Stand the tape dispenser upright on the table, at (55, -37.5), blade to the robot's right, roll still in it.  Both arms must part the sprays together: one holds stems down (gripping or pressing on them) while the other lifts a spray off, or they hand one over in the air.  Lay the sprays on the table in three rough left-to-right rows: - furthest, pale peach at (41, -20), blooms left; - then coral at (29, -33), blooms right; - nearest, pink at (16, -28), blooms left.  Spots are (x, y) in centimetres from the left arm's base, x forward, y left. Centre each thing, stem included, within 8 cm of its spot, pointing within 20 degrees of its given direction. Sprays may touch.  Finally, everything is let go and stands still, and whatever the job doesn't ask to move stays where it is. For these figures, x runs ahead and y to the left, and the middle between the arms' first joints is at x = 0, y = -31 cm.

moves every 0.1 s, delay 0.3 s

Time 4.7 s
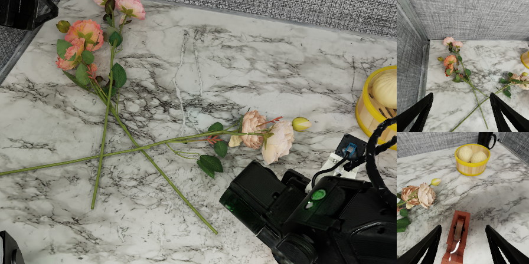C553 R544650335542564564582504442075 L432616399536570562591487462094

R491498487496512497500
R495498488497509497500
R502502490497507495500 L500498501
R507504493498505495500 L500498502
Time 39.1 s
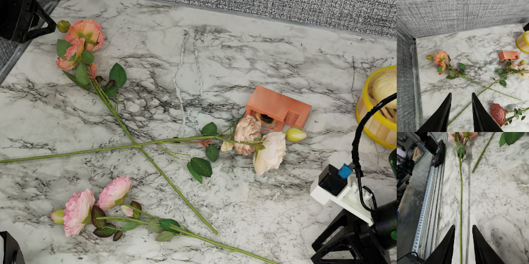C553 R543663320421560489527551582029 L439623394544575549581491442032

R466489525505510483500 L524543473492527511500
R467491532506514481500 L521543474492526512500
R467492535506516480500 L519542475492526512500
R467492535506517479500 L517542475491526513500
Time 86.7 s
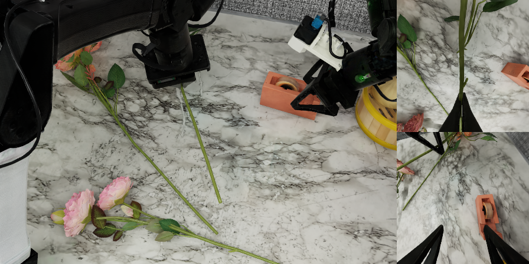C553 R540649383437573525546510588066 L493652392505596527596487526002

R473464487509519503500 L490505501500494506500
R472465487509520504494 L490505502500496506500
R473466488509521504495 L491505502500497506500
R473467489510523504491 L493505502500498505500
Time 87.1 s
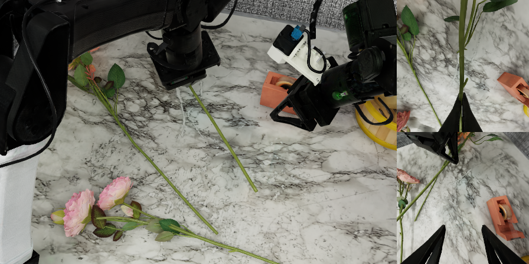C553 R531645374441574533557510581060 L494653393502596528592487537002

R473469490510525505493 L495504501500499504500
R483471498510520505500 L497502500
R486473502510521504488
R489476505509521504488
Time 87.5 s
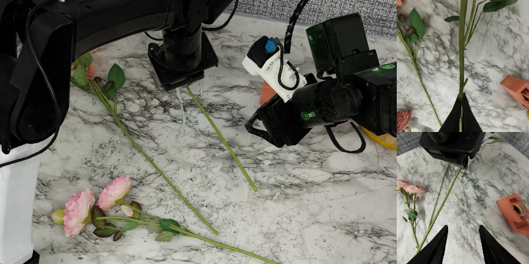C553 R520643365448574543570508571050 L492654394497596528592491539002

R488478502509521503494
R489477501509516504500
R493478505508513504492
R497480508508511504492
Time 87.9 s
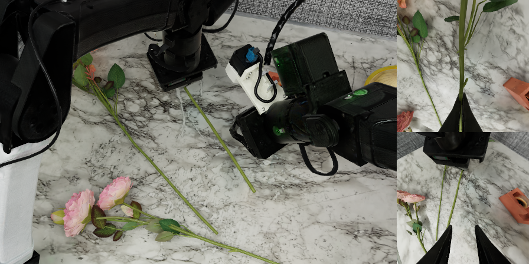C553 R514643361457574551580506559039 L491654394496596528591492540002

R498481509507510504500
R496484507507508503500
R493487506506506503500
R493489506505506503500
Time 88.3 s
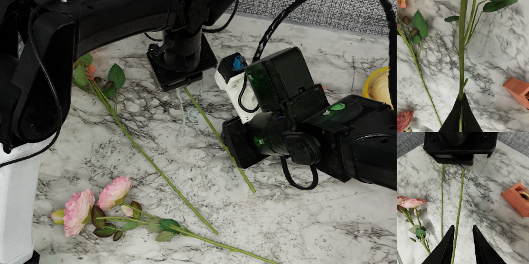C553 R512644360462575555585505552031 L491654394496596528591492540002

R494491507505506503500
R495492507505505503500
R495491508505504503500
R496489509505503503500
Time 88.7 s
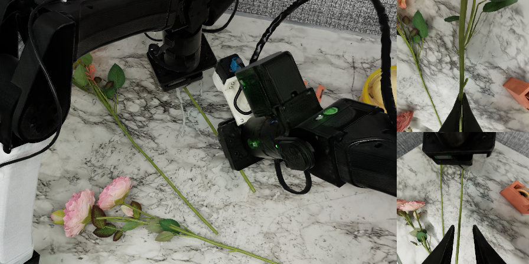C553 R511644359465575556587504548031 L491654394496596528591492540002

R497488509505503503500
R497488509506502503500
R496487508506502503500
R496487507505502503500
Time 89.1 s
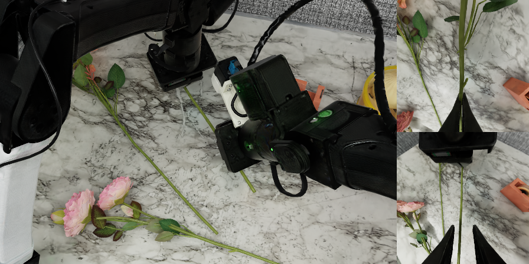C553 R511645359466575556588505547031 L491654394496596528591492540002

R497490505504501502500
R498492503503501502500
R499493502
R500495501
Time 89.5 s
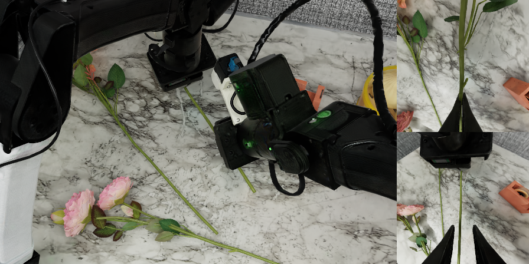C553 R510644361466573559589504546031 L491654394496596528592492540002

R500496500
R500497499
R500497499
R500497499
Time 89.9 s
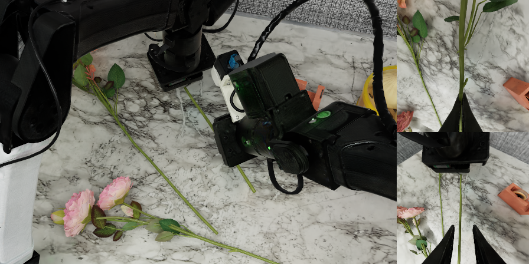C553 R510643361466572561589504545031 L491654394496596528592492540002

R500497499
R500497499
R501497499
R501498500
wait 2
R500502500
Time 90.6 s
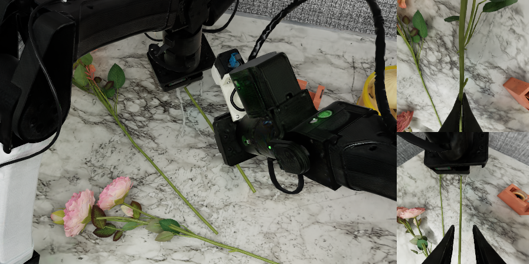C553 R510642361465571561589504545031 L491654394496596528592492540002

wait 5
R498509501
R495517503
R495517503
R494523504
R494526503
R494527503
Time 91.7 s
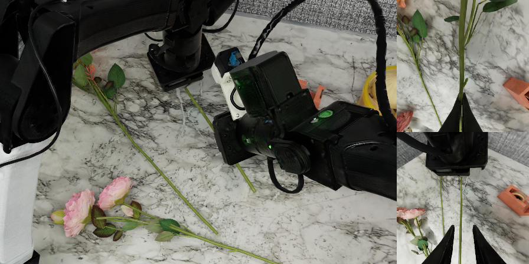C553 R509642362465570562589505545031 L491654394496596528592492540002

R495526502498501499500
R497522501
R497520501
R497521501
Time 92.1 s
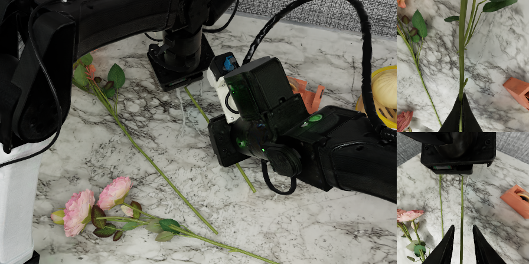C553 R507646363465570562589505545031 L491654394496596528592492540002

R497523502
R498524501
R499521501499501498500
R500517500
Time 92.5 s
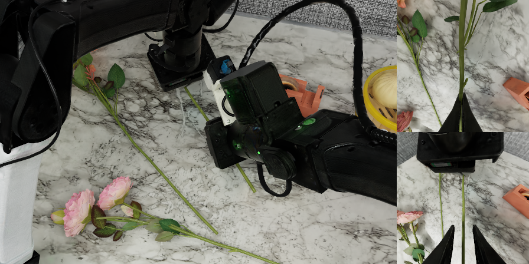C553 R506648364464570562589505545031 L491654394496596528592492540002

R500514500
R501515499
R501515499498501498500
R501515498498501498500
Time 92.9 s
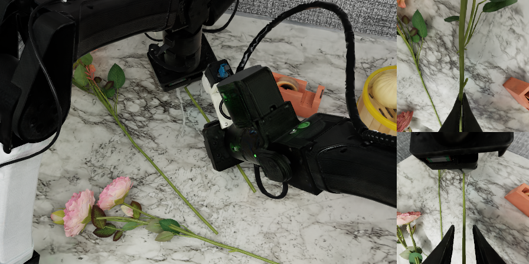C553 R506649364464570562589505545031 L491654394496596528592492540002

R501514498498501498469
R501509499499501499469
R500503500500500499489
hold
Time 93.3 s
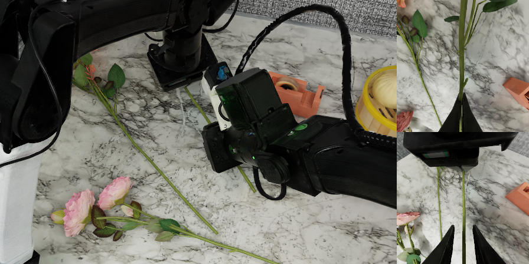C553 R506652364466571561589505544011 L491654394496596528592492540002

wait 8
L500500500500499499530
L500500499500499499531
L500500499500499500520
R501494502
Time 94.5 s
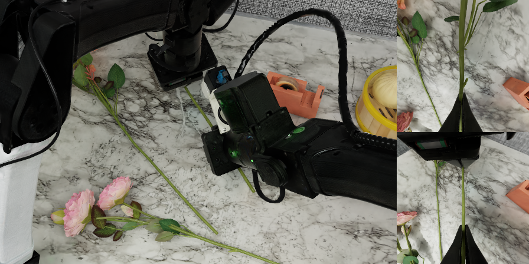C553 R506653364466571562590504544004 L491654394496596529592492539011

R500490503502501502497
R500490503502501502497
R499490503502500502497
R500490503502500502497 L499491499
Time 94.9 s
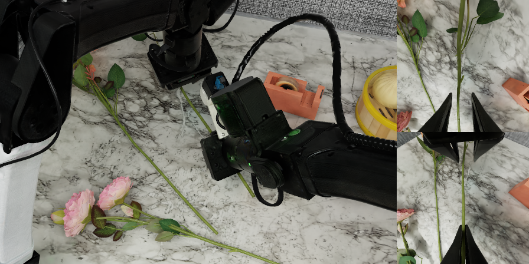C553 R506656363468573560590503544004 L491654394496596528591492540031

R499491502 L498482498
R498491501 L497470497
R498491502 L497462496
R498491502 L489461492
R498494501 L482463487
R498496501 L471476481500500501500
R499498501 L465487478501500500500
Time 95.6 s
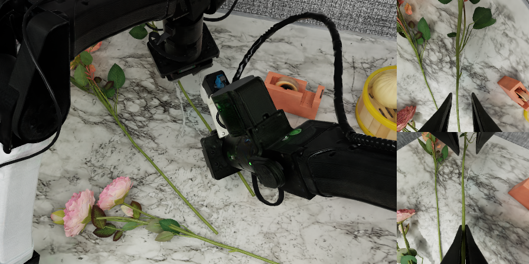C553 R506654363467572561590504544004 L492646394497596529591491540031

R499499501 L459503477501499501500
R499499501 L460512482503499500500
L467515489505499500500
L474514494506500500500
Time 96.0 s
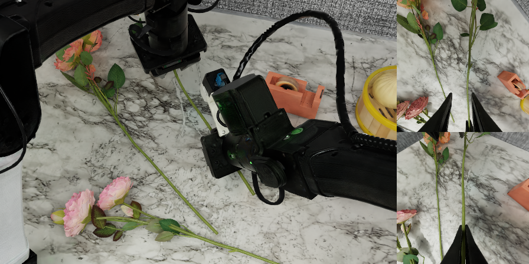C553 R506654363466572561589504545004 L483641386496596529591491541031

L480509500507500500500
L486504505507500500500
L486503505506500501500
L486503505505500502500
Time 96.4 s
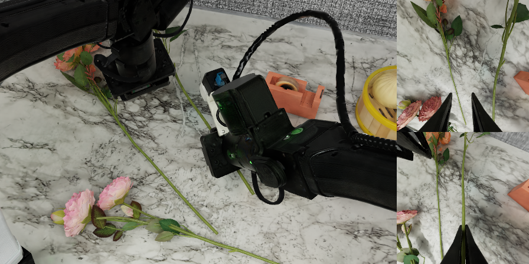C553 R505654363466572561589504545004 L473646380496595530590491542031

L484504502504500502500
L484504502504500502500
L485503502504500502500
L486503502504499502500
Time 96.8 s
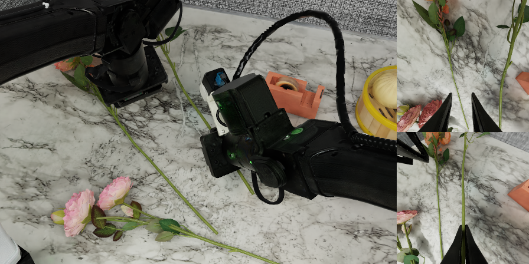C553 R505654363466572561589504545004 L471648380497594533590489541031

L486503503504499503500
L486503502504499503500
L488501503503499503500
L490499504503499502500
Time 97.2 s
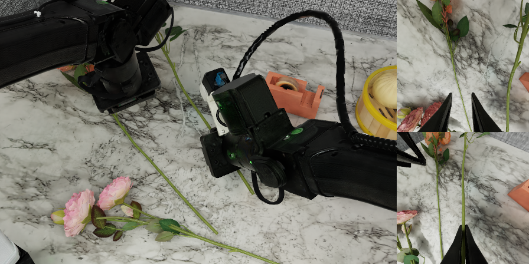C553 R505654363466572561589504545004 L469650379497594534590488541031

L491498505503500502500
L491498505502500502500
L491499504502500502500
L491499503502499502500
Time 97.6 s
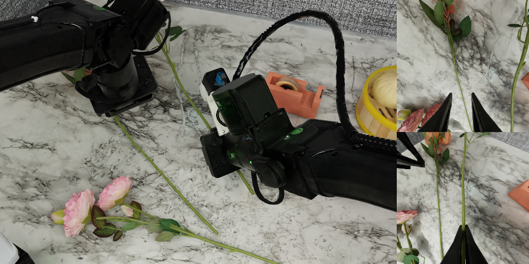C553 R505654363466572561589504545004 L468650378497594535590488541031

L493499502
L495499502
L498500502
hold
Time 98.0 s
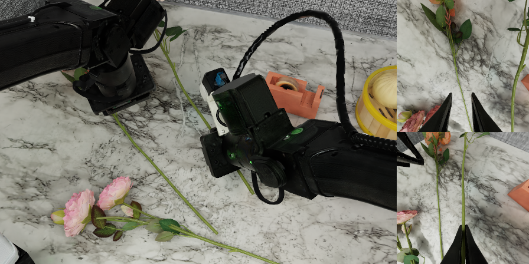C553 R505654363466572561589504545004 L467650379496593536590488541031

hold
hold
hold
R505493502500499501497
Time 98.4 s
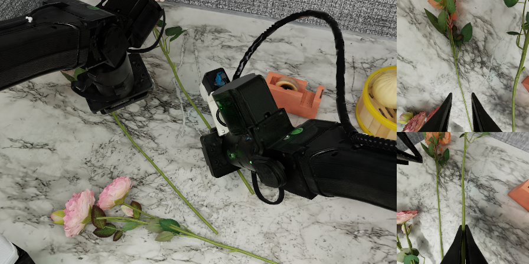C553 R505654363466572561589504545004 L466650380495593537590488541031

R510487505501498501497
R517478507502496501497
R520473507502494501497
R522470506501492500497
R521471505500491500497
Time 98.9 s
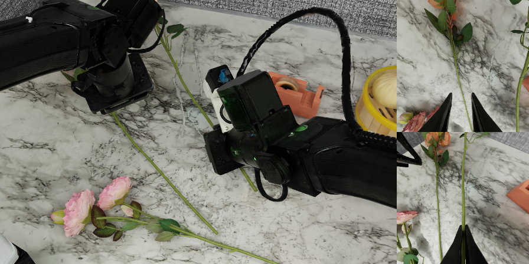C553 R508651365465570562589505545004 L466650380495593537590488541031

R521472504500490500497
R521472503500490500497
R520472501499489500497
R520472501499489500497
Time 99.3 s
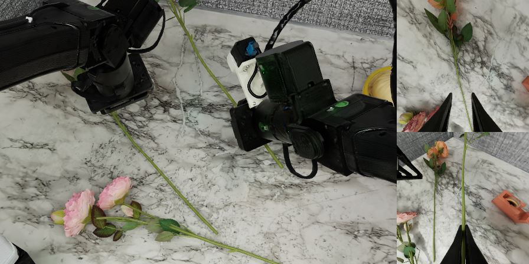C553 R517640370461567563587505548004 L466650380495593537590488541031

R519472501499488500497 L500505499501497503500
R519472500499488501497 L501510500503494506500
R519473499499488501497 L501517500504490510500
R519473498498488501497 L503524501504487513500
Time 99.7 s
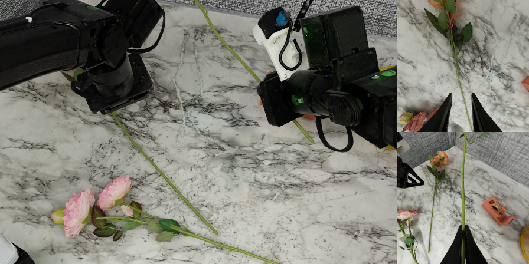C553 R525630374456565562584505554004 L466650380495593538590488542031

R517475497498488501497 L501524502505486514500
R513478496498488501497 L497519502507486514500
R509486495497489501497 L495512503508488512500
R502498492495491501497 L495506503507491509500
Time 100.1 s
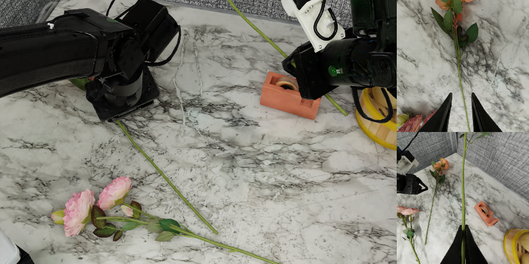C553 R534619377452563561581505559004 L466656379481590539587497549031

R500503493494492501497 L496509503505494506500
R500506494494493500497 L497511502503496504500
R502505497494494500497 L498514500501498503500
R502506499495494501497 L499514500
